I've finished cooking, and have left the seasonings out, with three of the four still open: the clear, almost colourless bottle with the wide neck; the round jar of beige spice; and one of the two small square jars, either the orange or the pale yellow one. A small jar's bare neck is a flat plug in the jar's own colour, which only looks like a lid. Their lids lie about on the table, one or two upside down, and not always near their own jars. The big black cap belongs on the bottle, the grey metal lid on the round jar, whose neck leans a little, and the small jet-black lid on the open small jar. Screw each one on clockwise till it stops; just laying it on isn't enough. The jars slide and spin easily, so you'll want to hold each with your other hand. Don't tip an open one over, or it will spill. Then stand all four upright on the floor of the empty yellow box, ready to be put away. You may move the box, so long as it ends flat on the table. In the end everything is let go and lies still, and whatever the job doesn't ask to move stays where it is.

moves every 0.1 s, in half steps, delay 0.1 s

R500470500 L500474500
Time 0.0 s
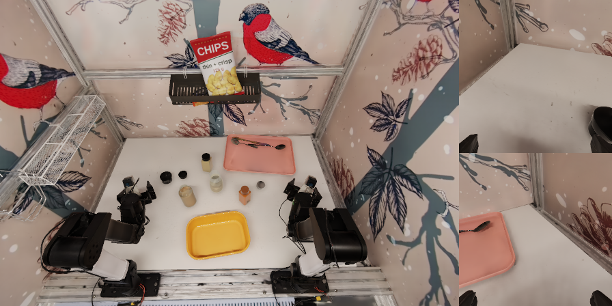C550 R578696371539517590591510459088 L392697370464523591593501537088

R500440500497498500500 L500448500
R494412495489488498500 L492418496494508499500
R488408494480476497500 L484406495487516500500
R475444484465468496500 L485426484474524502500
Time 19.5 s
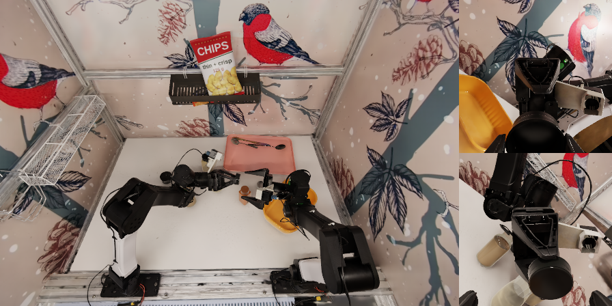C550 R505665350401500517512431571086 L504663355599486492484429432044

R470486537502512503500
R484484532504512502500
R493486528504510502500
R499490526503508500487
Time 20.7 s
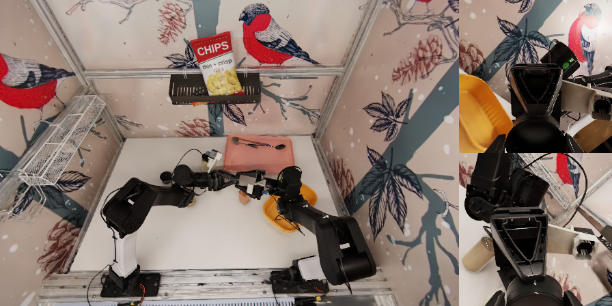C550 R501663354402499521516430569043 L503664355599486492484429432044

L502500499502500499519
L500500500502500499533
L499498498502500499519
L473500500502498499510
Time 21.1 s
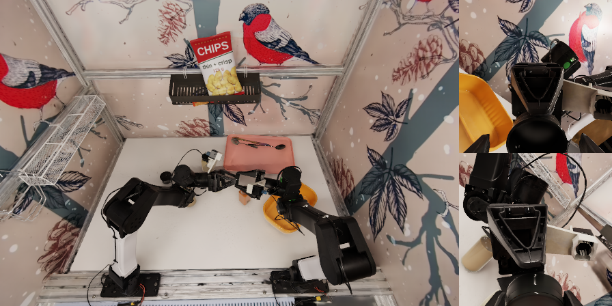C550 R501663355402499522516430569043 L504664355599486492484428432079

L444506502
R527502492499502498490 L437504492509486506500
R555502486 L444492479517476510500
R547516490492506483490 L468494461528472517500
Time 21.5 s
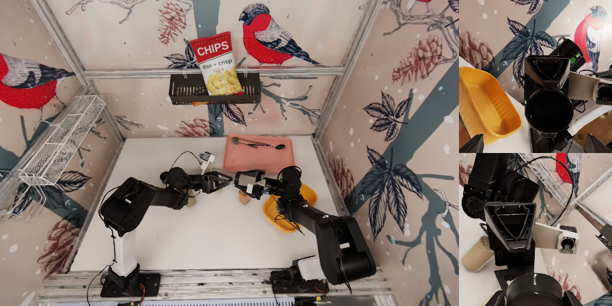C550 R503663356403499524518430569043 L494669356599490499492427432079

R524530489487506470490 L486502465534468519500
R496542491480502457490 L501544482532464523500
R490550500477504450490 L510580490528460527500
R494564499474506445490 L514586502527458530495
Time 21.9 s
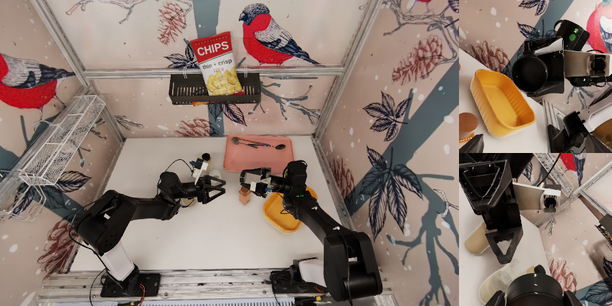C550 R505662357405514528510429570043 L493672350599498513509439421079

R501572492470506443490 L516572508532458529495
R507572490468506441490 L518556517535458526495
R511570492470504440490 L517552520533458528500
R514564489471502442490 L516560521532458529500
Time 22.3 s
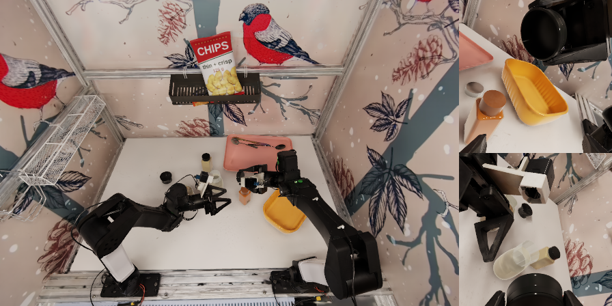C550 R504667359412537528496434575043 L495682349596507528528452417074

R518558487473502440490 L514568522528458531500
R519554486473500440490 L511570522530456533500
R521548484474500442490 L508560521531456532500
R526546485474500442490 L508550521533458528500
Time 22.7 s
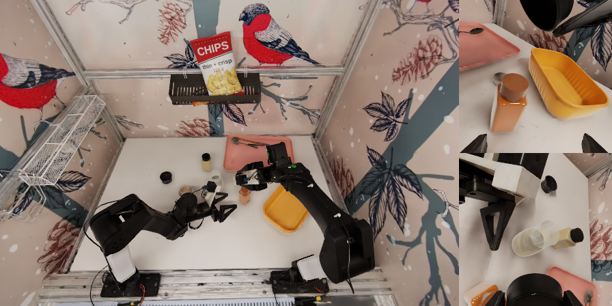C550 R504672361428565524479446582043 L499696350586520548551471419073

R530546483474500442490 L507544522533458528500
R530546483474500442490 L508540524533456528500
R530544483474500445490 L511528524534458525500
R527536480478500457490 L509504526528468514500
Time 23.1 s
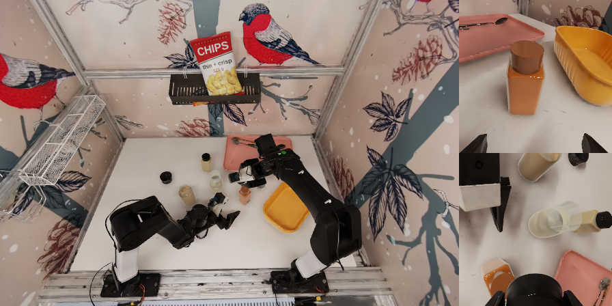C550 R505676363448583518467461586043 L501708350572527564567493427073

R530536480478500457490 L504484525521478504500
R530536483478500454490 L500472520515486496500
R526536488477498452490 L502472513511492494500
R526538488478498454490 L507476510508494494500
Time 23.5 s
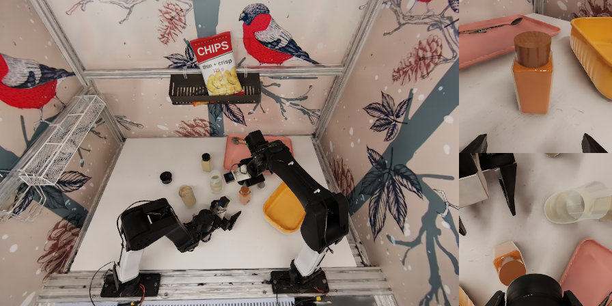C550 R506680364466593512460474588043 L500709352566525571573501432073

R530536483479500458490 L508480507505496494500
R530530480480500463490 L506484505504498495500
R527526480481500464490 L506490501
R524524482480500467490 L505498496
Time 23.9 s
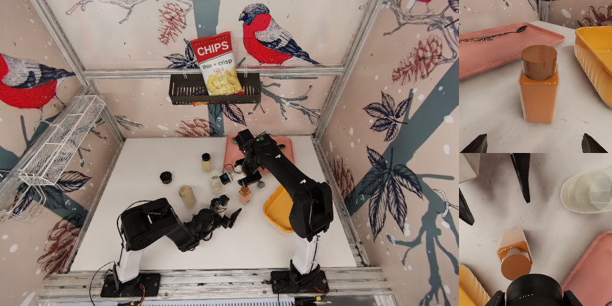C550 R508684366483598507456486589043 L500706354565522573575501434073

R523524480482500469490 L505498496
R523518478482502476490 L503500498
R522512476485502484490
R519506476487502490490
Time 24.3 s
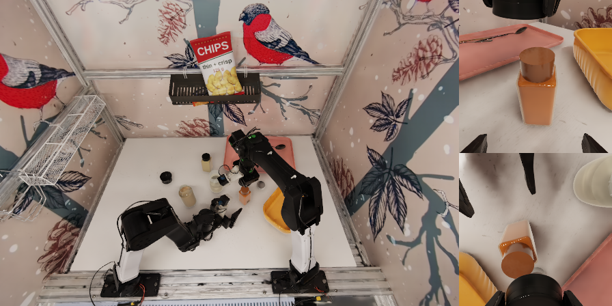C550 R509687366494600503455494589043 L501706353565522573574501433073

R515506476488502494490
R512506479489502496490
R510506480489502496490
R508504481490500497490
